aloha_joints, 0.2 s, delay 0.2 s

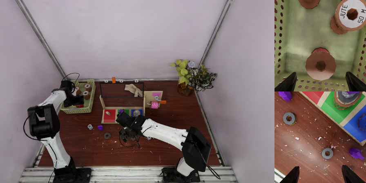R joints 59 91 68 -45 7 17, 210 -9 124, 29 23 -93, 64 -77 1, 74. L joints 11 116 88 -42 0 -1, 454 389 76, 33 7 -94, 19 -98 0, 85. Camera -112 -68 900, 63 0 -77, -1 -100 -1
[0.192, 2.023, 1.537, -0.736, -0.009, -0.013, 0.92, 1.026, 1.584, 1.184, -0.790, 0.113, 0.300, 0.80]

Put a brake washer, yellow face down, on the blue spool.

[0.192, 2.023, 1.537, -0.736, -0.009, -0.013, 0.93, 1.100, 1.837, 1.415, -0.787, 0.109, 0.313, 0.80]
